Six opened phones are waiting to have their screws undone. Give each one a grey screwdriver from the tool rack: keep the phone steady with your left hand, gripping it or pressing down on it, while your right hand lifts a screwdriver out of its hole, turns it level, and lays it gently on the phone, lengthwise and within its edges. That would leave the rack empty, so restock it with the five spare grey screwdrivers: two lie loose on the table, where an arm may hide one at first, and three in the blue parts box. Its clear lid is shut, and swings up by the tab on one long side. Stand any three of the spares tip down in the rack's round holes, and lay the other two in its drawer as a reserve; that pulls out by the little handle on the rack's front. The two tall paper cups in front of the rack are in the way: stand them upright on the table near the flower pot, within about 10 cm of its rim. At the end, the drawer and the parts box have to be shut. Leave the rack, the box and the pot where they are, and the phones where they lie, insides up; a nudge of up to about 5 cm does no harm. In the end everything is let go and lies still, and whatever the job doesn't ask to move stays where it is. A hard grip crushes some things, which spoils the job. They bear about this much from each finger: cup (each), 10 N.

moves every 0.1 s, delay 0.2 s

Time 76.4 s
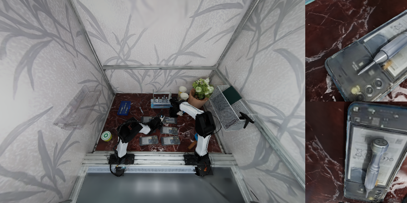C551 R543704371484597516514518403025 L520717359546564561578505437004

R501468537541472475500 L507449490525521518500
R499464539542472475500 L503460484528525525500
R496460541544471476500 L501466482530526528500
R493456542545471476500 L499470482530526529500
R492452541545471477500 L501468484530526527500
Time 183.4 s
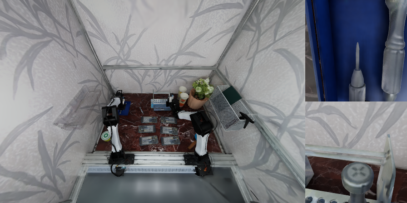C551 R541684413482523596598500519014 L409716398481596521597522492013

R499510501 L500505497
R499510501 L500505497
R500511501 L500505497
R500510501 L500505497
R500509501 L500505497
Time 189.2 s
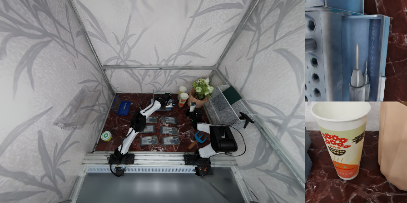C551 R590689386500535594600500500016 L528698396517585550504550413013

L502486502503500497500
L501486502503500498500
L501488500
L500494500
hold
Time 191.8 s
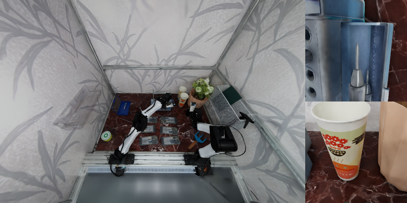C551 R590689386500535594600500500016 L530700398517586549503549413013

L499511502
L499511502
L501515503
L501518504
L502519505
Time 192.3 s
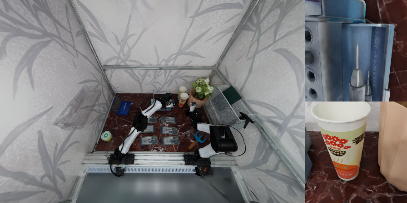C551 R590689386500535594600500500016 L531702399517586548503549413013

L502518506
L501514507
L501511507
L500506507
L499503506
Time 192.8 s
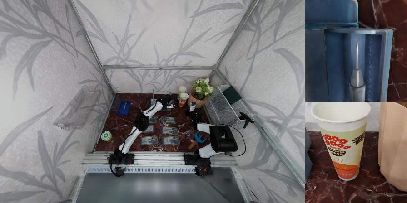C551 R590689386500535594600500500016 L532708400516587547502547412013

L497502503
L496502502
L496503502
L496503502
L496502502
L497502501
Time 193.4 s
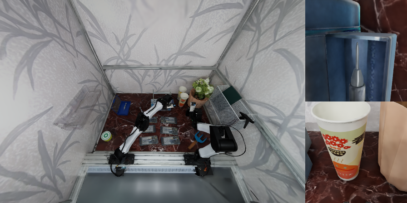C551 R590689386500535594600500500016 L532708401517586548502548412013

L498502500
L500502499
L500502499
L500502499
L500502499
L500502499
L500502499
L500502499
L500502499
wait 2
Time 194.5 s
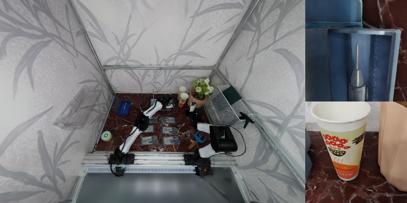C551 R590689386500535594600500500016 L531709402516587547503547412013

hold
hold
R496501496499500500500 L501499500500500500514
R492503492497501500500 L501499500500500500508
R480503482495502500500 L501485499502499498500
R469507472492502500500 L501471497503499497500
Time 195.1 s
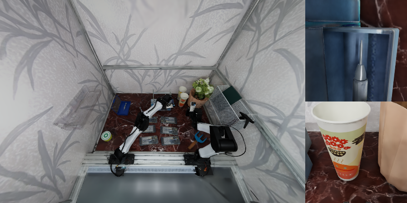C551 R589688386500534594600500500016 L531709401516587547502547412024

R457510466490501501500 L499462494504499497500
R454513465489502501500 L498452491505499496500
R450513473490502501500 L497444491506499494500
R450513481491503501500 L498438493509498492500
R452517489491503500500 L490439495509493490500
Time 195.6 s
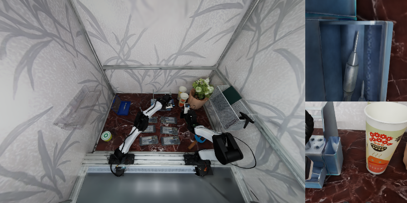C551 R564685375490538592599501510016 L529705399516587547502547412021

R453517497492503500500 L480443495507488489500
R454525504491502500500 L457455497503479488500
R454531508491501499500 L439465499500473488500
R456537514491501498500 L422473503498468489500
R457540517491500498500 L419475506498467490500
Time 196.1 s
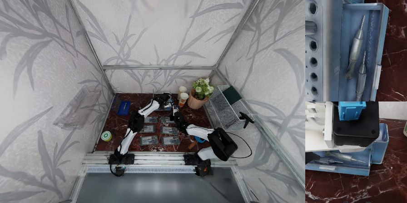C551 R542691374485544588599502516016 L519696393515586548516546413021

R466539518492501498500 L427476505499469490505
R474536517493501498500 L434478502499472491505
R484529513495502497500 L435482502498472491505
R490524509496502497500 L432485503497471491500
R495517504496502498500 L427496503494469492500
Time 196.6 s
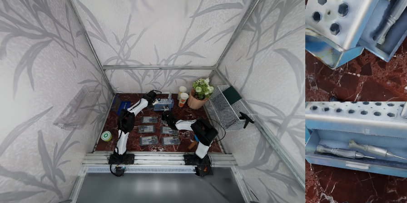C551 R528703381483552584598501519016 L488695395502589545552537423026

R499512502497502499500 L423505503491468493500
R501509501498502499500 L421507503490466493500
R501510500497502498500 L419509504489465493500
R501510500497502498500 L417512508489464493505
R501510500497502498500 L416514510488463492505
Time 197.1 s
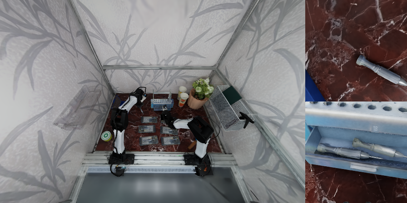C551 R526705382483553583598501519016 L455698399493593535582526449027

R501510500498502498500 L424512509489467493500
R502509499 L434510508490471494500
R502505499 L455507503492479495500
L469504501494485496500
L483502497495490497500
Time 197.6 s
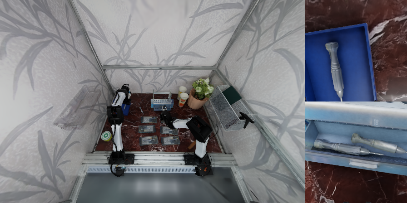C551 R526708381485555582598500518016 L422703408488597523598516486032

L490499498497493498500
L496498497497496499500
L499498496498497499500
L499498495498498499500
L499499494498498499500
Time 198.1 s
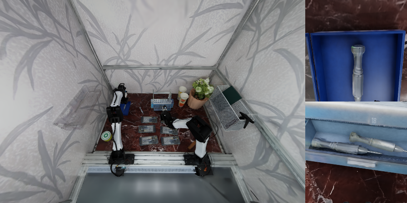C551 R527708382486555582599499517016 L418704410488597520599513492032

L498499494498498500500
L498499494498498500500
L498499495
L498498496
L498498498
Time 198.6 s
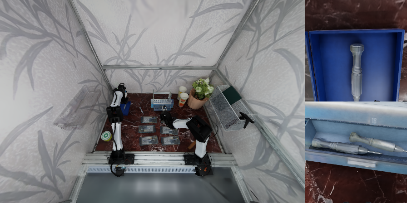C551 R527708382486555582599500517016 L419704409489598519599513493032

L498498499
L499498500
L500498501
L500498501
L500498501
L500498501
L500498501
L500498501
L500498501
L500498501
L500498501
L500498501
L500498501
L500498501
L500498501
L500498501
R499503505499499500500 L500504500499500500500
R498506510 L499510500497500500500
R498511518497499500500 L498519500495501499500
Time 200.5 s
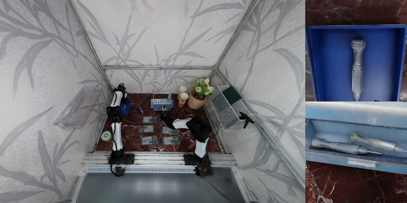C551 R527707382486555583599500517016 L418704408489598517599512494032

R499518521495498499500 L497530500493501499500
R503519524495499498500 L497537497491501499500
R505518522495499497500 L497535496491500499500
R503515518495499497500 L499524496493501499500
R503513516496498497500 L499515496496501500500
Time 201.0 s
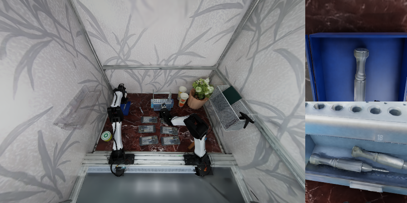C551 R525709391485554582599502517016 L417709410489598515599512494032

R504512516496498497500 L500511495496501500500
R505513516496499497500 L500512495496501500500
R505514517496499497500 L500509496
R505514517496499497500 L500509497
R505513515496499498500 L500512500
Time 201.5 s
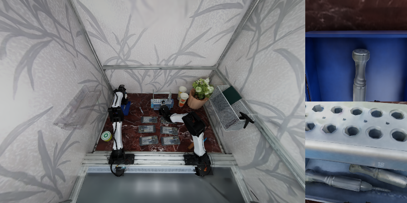C551 R524709399484554583598502517016 L417711410489598514599512494032

R505513513496499498500 L499516501499500500500
R505513507496499498500 L499519501
R505513503496499497500 L499520500
R505513500496499497500 L498513502
R505513499496500497500 L498509503501500500500
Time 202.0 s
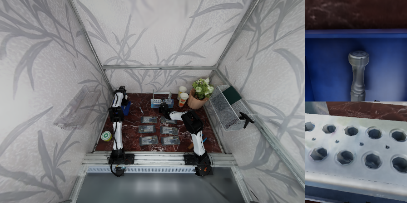C551 R524709404484554583598502518016 L417716408490599510599511493032

R506513499496500498500 L499505502
R506513499496500498500 L499501503
R505513499496500498500 L500501503501500500495
R505511498497500498500 L500501503501500500495
R503509498497500498500 L499502502501500500490
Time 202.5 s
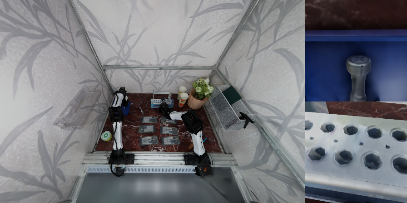C551 R524710405484555582598501518016 L417718409490599510599511493030

R503509497497500498500 L499502502501500500490
R503508497497500498500 L499502502501500500490
R503508496 L500502500500500500490
R503508496 L500502499500500500492
R503508496 L500502498499500500493
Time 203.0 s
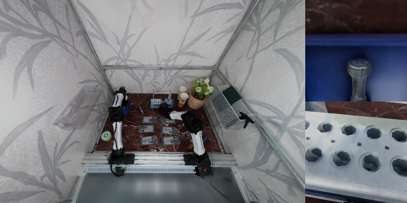C551 R524710405484555582598501518016 L417718410490599512599511493014

R503508496 L500502498499500500495
R503508496 L500502498499500500495
R503508497 L500502498499500500505
R503508497 L500502498
R503507497 L500502498
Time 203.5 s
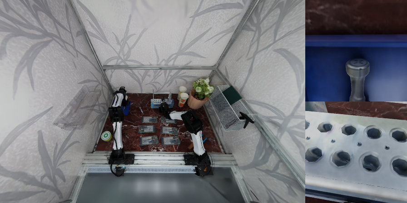C551 R524710405484555582598501518016 L417718410490599512599511493014

R503507497 L500502499
R503507497 L500502498
R503507497 L500502499
R502507497 L500502499
R502507497 L500502499
R502506499 L501502499
R502506502 L501502499
R502506502 L500502499
R502506501 L500502499
R502506499 L500502499
R502506498
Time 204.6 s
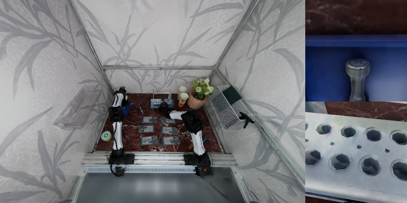C551 R524710406484556581598501518016 L417718410490599512599511493014

R503506498
R502506498
R502506498
R502506499
R502494495500500500500 L501490500
R503482491501501501500 L501479500501500500500
R503475481 L502458501505500500500
R503469473 L502438502509500501500
R499448470506500504500 L504432503513500501500
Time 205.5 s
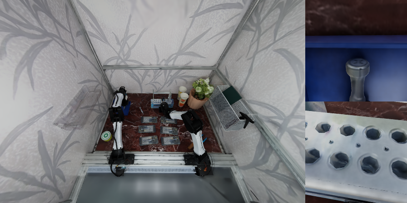C551 R527713402487561578598498518016 L417717409490599511599511493014

R494425473511499508500 L506426505517499502500
R505420473511496509511 L515427507521499501500
R520427473509495508511 L523433514526498500500
R536440471505493506520 L535443516530498499500
R546448472503492505514 L548449518534498498500
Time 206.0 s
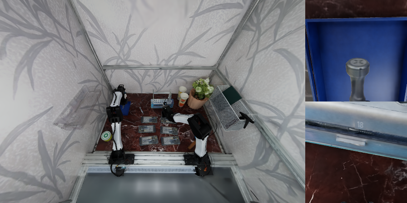C551 R534706385487568572598496521026 L418704406489598517599512495014

R545452473503492505519 L562446518539499497500
R540454474503491504512 L569439521545498496500
R529457481505491504513 L575432521549498494500
R523462486505492504507 L577428520551497493500
R513467494507494504506 L577427518552496493500
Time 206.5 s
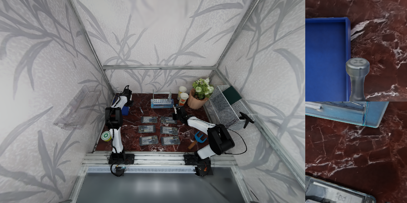C551 R560698370486576563597498524056 L445700401493588547599510495014

R506469499509496504500 L576427515552495492500
R497470505511496504500 L575426512552495491500
R493469509512497504500 L573423510552494490500
R492467512514497505500 L572426508551494489500
R492466513514498505500 L572430505550494489500
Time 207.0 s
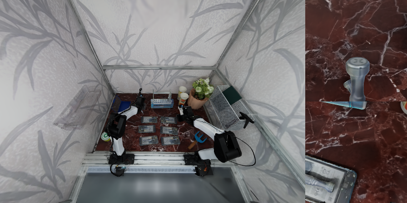C551 R565698366485579559597500526060 L474694399498564577599510494014

R492465514515498505500 L573428503549495488500
R491465514515498504500 L573431500547495487500
R491468514514498504500 L566439495543495488500
R493476513512499503500 L561439493540496488500
R495485511508499503500 L548441494535496488500
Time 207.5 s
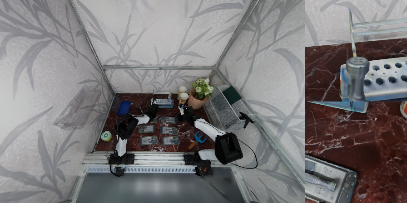C551 R564694367483576563596500527060 L507686397504523597599509494014

R496490508506499502500 L538445494529497488500
R497494505503500501500 L524453495522497489500
R499497503 L517461495516498490500
L508465496512498491500
L505467496510499492500
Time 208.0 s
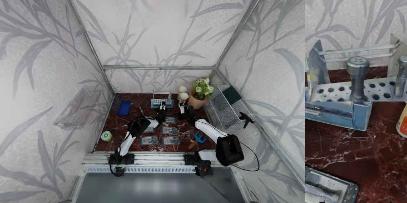C551 R563690370480571568596500527060 L523682396504498600600507496014

L504468496508499492500
L505470496508500492500
L505471496507500493500
L505472496507500493500
L505475496506500494500
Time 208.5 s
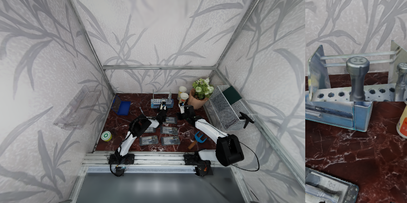C551 R563690370480571568596500528060 L523680396503495600600505497014

L503481497504500495500
L500488499502500497500
L499492500
L498493500
L499493500
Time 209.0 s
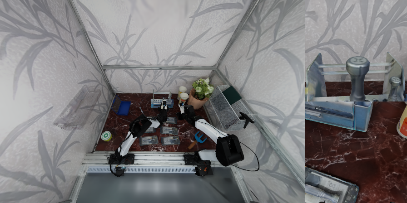C551 R563690370480571568596500528060 L525675395503490599600501497014

L499493500
L499494500
L499494500
L499497500
hold
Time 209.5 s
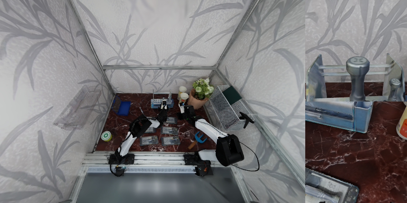C551 R563689370480571568596500528060 L525674395503489599600500497014

L500503501
L500503500
L500503500
L500503500
L500502500
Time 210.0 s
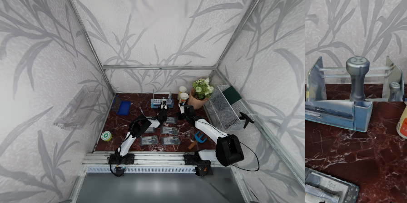C551 R563690370480571568596501528060 L525673395503490599600500497014

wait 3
L501502507500501501500
L502502514499501501500
L504500526
L504501536
L503508540499501502500
L503521539497502504500
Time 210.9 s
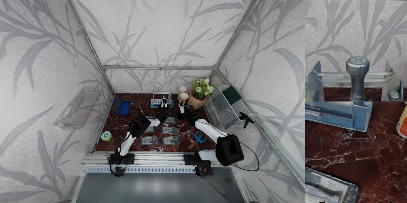C551 R563690370480571568596500527060 L525666401501486599600496498014

L505535528496502505500
L507541518496503505500
L507543510496502505500
L506543506497502504500
L505533505498502503500
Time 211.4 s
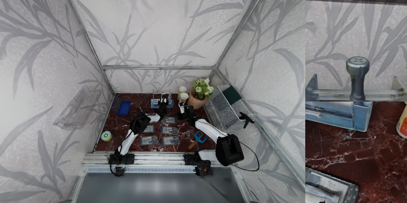C551 R563690370480571568596500527060 L525671409501488599600498499014

L504523504
L503516503
L502514503
L502514503
L502514503
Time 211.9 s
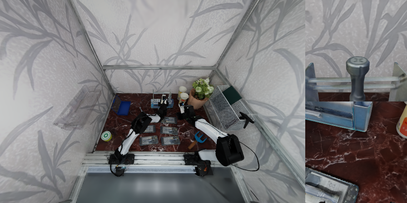C551 R563690370480571568596500527060 L525675410502490599600500498014

L502514503
L501510503
L500504502
L499498501
L499496500
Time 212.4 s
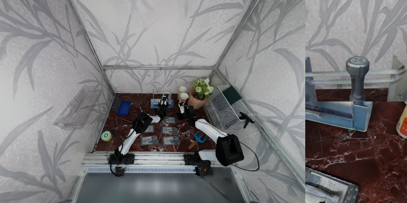C551 R563690370480571568596500527060 L526679410503490599600500497014

L500498500
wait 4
L499503500
L498505501
L498506502
L498507502
L499507501
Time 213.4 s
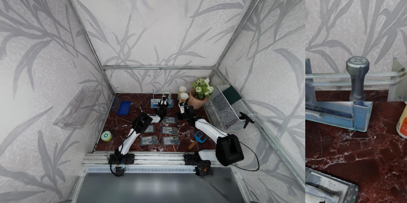C551 R563690370480571568596500527060 L526678411503489599600500497014

L500506500
L500505500
L500505500
L500505500
L500508500
L500511500
L500510500
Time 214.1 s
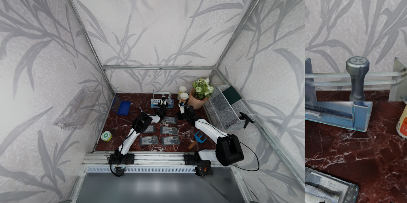C551 R563690370480571568596500527060 L525679411503489599600500497014

L500509500
L500508500
L500507500
L500508500
L500508500
